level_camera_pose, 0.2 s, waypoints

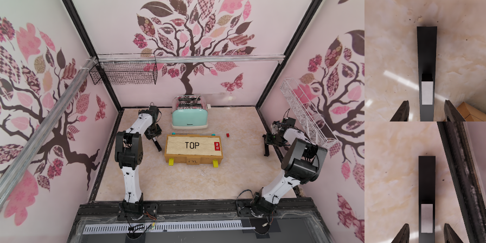R 555 821 501, 9 93 36, 97 0 -26, 40. L -196 816 538, -6 99 9, 85 0 53, 39. Camera 888, -1 77 64, 100 1 0
R639705375509593536597500474040 L451704385494599509585500553039

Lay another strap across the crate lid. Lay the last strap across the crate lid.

R639708376511592537596500473040 L451708385494599510585499553040
